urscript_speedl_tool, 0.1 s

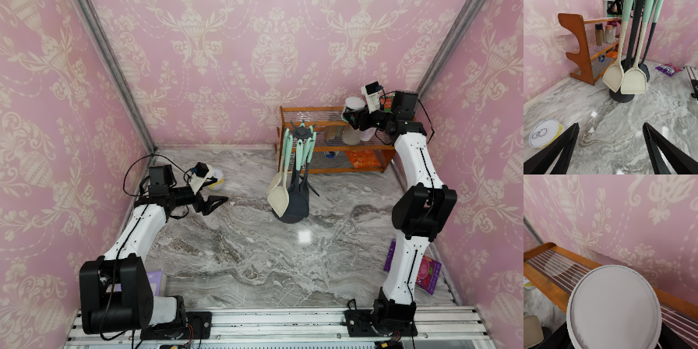R 332 542 738, -52 32 79, 84 1 54, 62. L -133 645 466, 82 35 46, 49 -2 -87, 85. Camera 857, 1 77 63, 100 -1 0

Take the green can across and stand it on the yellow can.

speedl(in_tool([0.033, -0.037, -0.040, 0.08, 0.04, -0.03]), a=5) # right
rq_move(123) # right
speedl(in_tool([0.047, 0.077, 0.016, -0.24, 0.00, 0.09]), a=5) # left
rq_move(22) # left
